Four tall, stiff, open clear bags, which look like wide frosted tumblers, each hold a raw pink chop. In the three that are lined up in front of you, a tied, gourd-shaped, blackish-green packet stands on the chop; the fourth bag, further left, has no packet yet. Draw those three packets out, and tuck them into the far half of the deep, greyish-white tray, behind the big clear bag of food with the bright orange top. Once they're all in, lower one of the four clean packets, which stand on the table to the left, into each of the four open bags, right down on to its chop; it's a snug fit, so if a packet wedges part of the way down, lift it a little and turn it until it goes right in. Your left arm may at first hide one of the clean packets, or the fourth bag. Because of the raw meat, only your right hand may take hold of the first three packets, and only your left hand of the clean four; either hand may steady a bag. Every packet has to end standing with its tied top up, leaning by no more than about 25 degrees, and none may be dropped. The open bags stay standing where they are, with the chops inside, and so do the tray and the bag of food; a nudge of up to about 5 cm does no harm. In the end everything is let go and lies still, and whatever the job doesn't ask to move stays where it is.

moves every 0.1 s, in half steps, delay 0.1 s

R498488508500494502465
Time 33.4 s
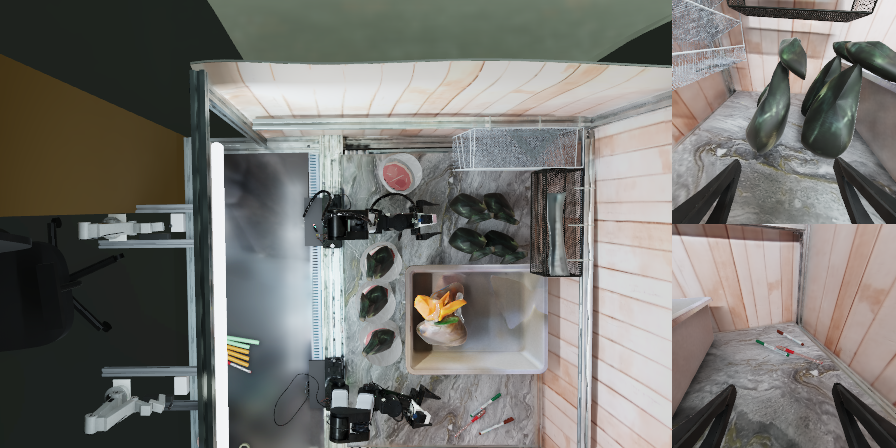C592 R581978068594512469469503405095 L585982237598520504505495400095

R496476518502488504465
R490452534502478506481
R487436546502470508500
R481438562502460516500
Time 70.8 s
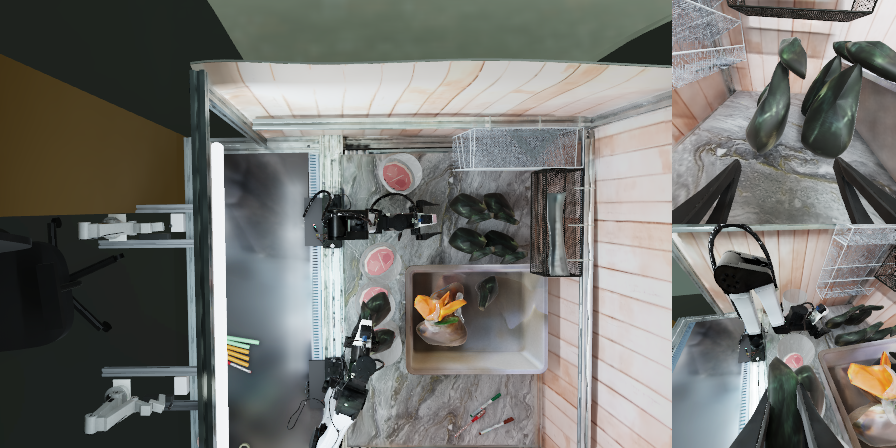C592 R515911167514552584599500483023 L585982237598520504505495400095

hold
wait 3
R502478496
R504456492500502500490
R514428472500506500490
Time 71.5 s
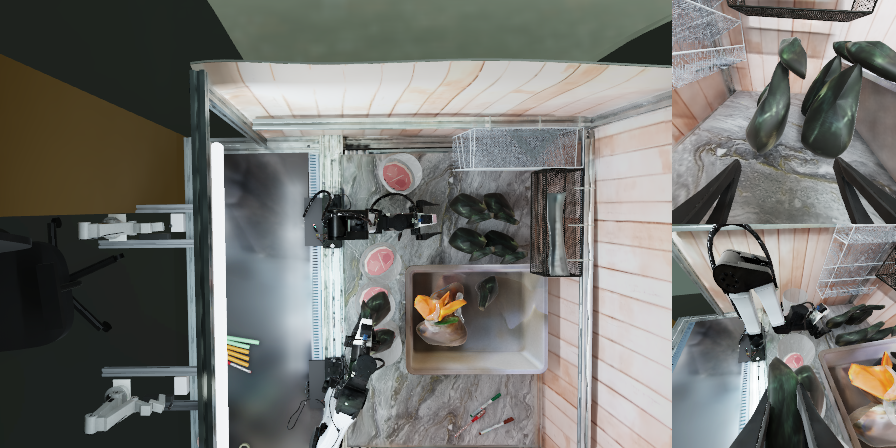C592 R516911168514552584599501483023 L585982237598520504505495400095

R519416450498510500490
R531434426494516500490
R535462416490518502490
R535492412484518506490
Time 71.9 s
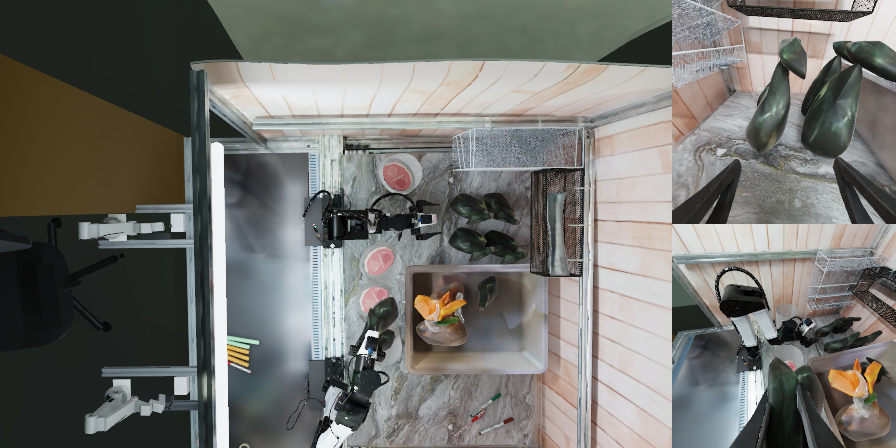C592 R521894163521546586597500477023 L585982237598520504505495400095

R519512436482510506490
R521514440486508506490
R527514438488508504490
R539506425490512504490
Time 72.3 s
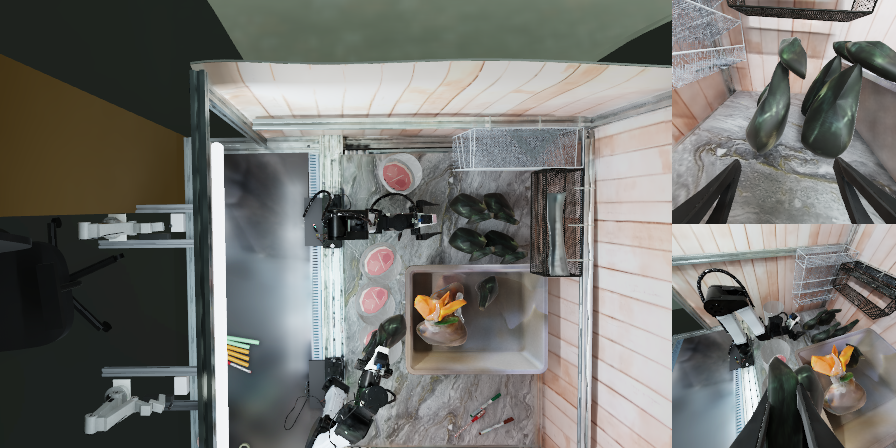C592 R527892153528549582595501467023 L585982237598520504505495400095

R527502440492508500490
R525504446494504502490
R531512450494504504490
R543512441494506504490
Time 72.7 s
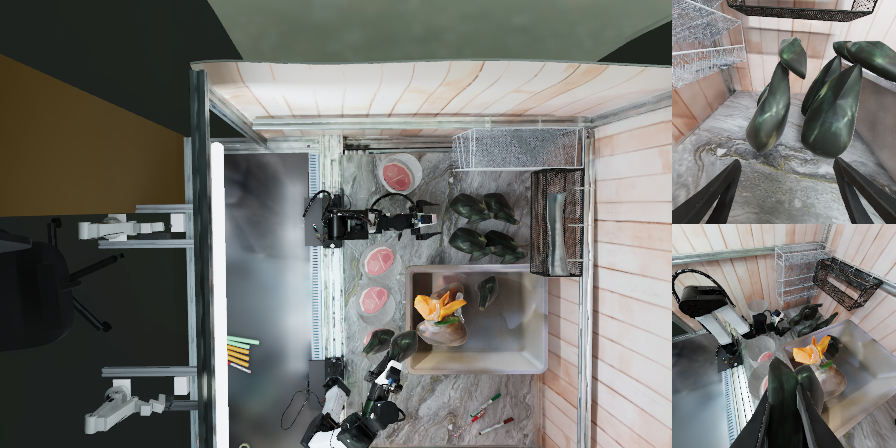C592 R536890143537549579590500457023 L585982237598520504505495400095

R531512458494502502490
R530512466496500502490
R536512467498498502490
R547512461500500504490
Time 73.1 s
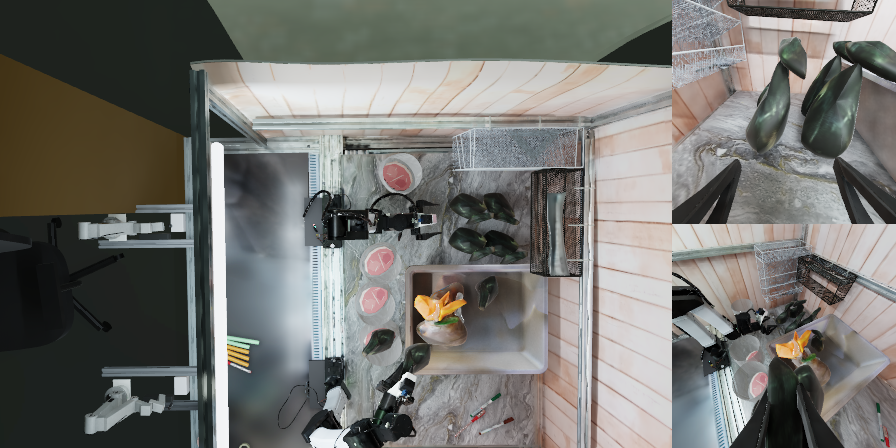C592 R546890135544550575587499450023 L585982237598520504505495400095

R538510469
R538512479498498502490
R540512481500498502490
R552512475502500502490
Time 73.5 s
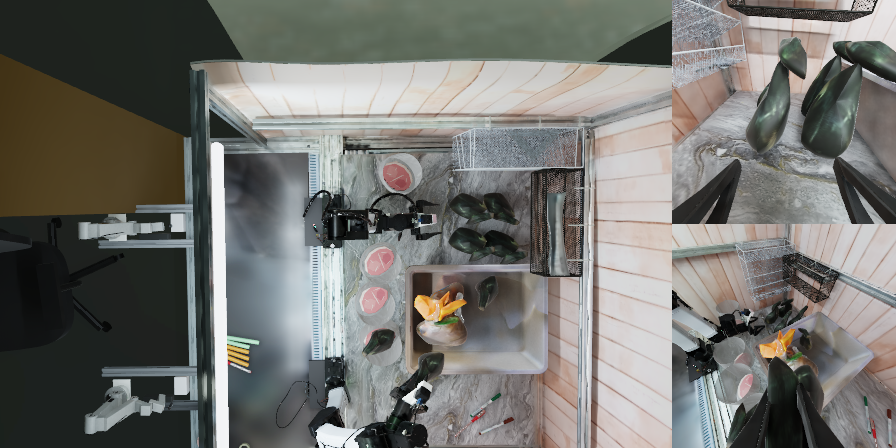C592 R556892129548550572583499445023 L585982237598520504505495400095

R544510479
R550508485500498498490
R554506491502498494490
R568504487504500494490
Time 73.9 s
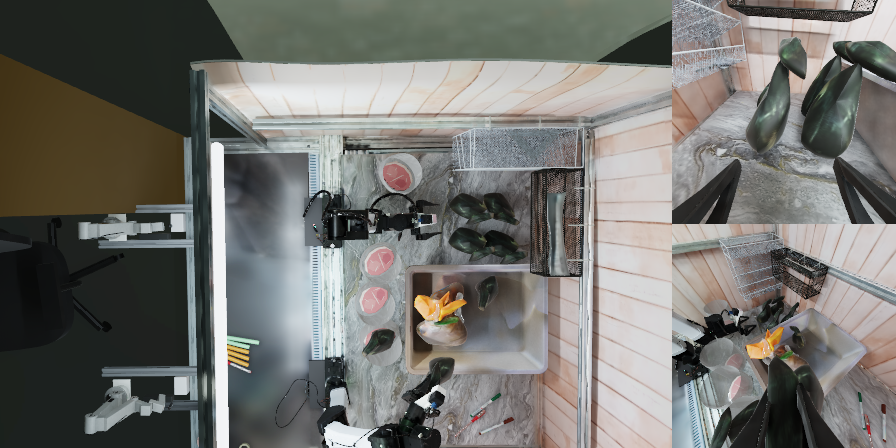C592 R566894125551551570581500441023 L585982237598520504505495400095

R554504489502500494490
R558512495502500496490
R560514499502500496490
R570514499502502496490
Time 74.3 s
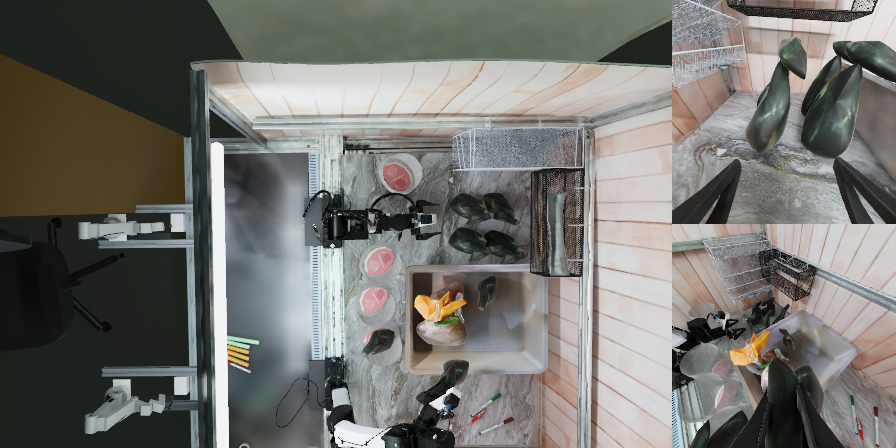C592 R577897123554550568579499438023 L585982237598520504505495400095

R558516499
R562522505502502498490
R562520509
R572522513502504496490
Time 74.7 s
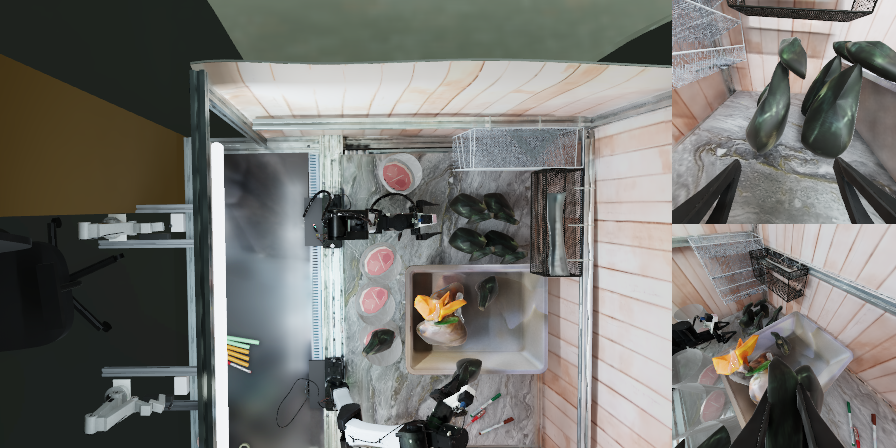C592 R588900123556549567578498437023 L585982237598520504505495400095

R560524513
R562534517
R558530525500504500490
R562530535500504498490
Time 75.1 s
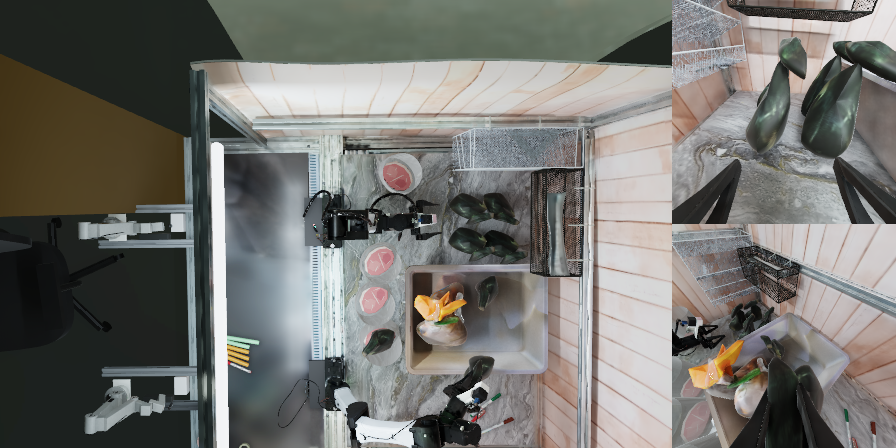C592 R599905124558549566576498435023 L585982237598520504505495400095

R548522531
R548530533
R548530533500504498490
R555532541502504496490
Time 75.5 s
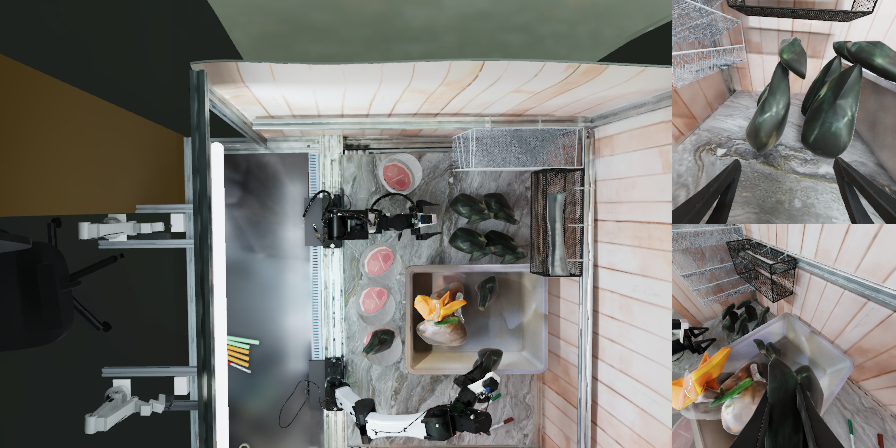C592 R608912129558549565575498434023 L585982237598520504505495400095

R542528535
R543542537500504500490
R545552539
R551560547500504502490
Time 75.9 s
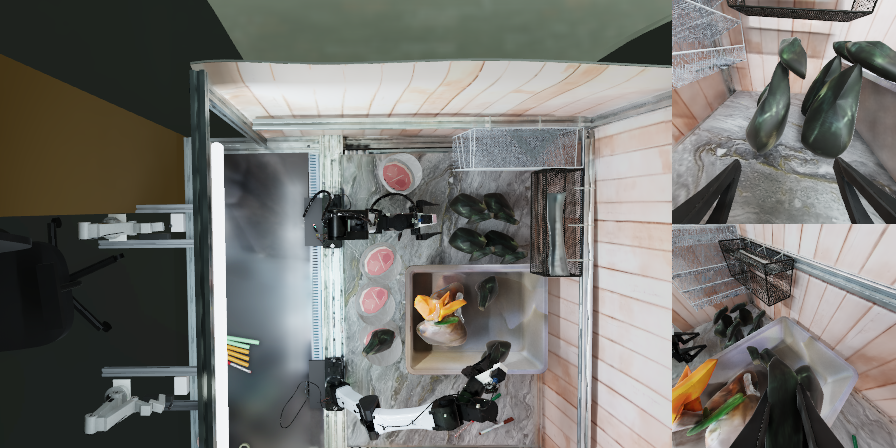C592 R615917135560548564574497433023 L585982237598520504505495400095

R541550539
R539552539
R537552539500504502490
R541554547
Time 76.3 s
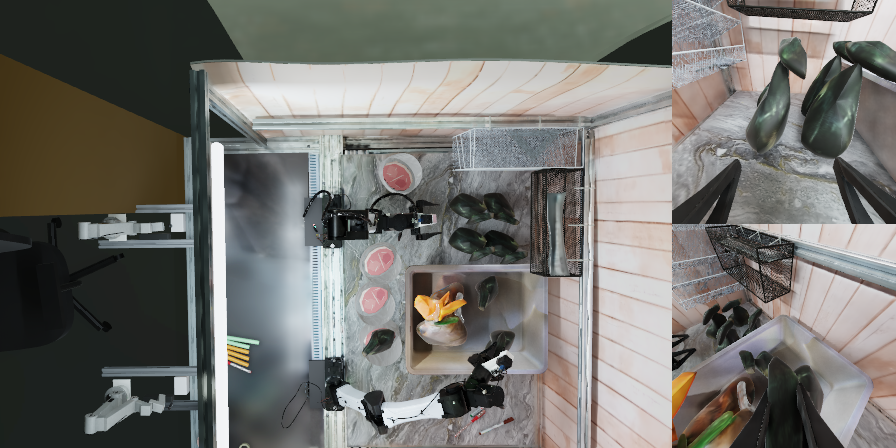C592 R622925141559549564574499432023 L585982237598520504505495400095

R533546542
R535552544498502502490
R537554541
R543556547498504502490
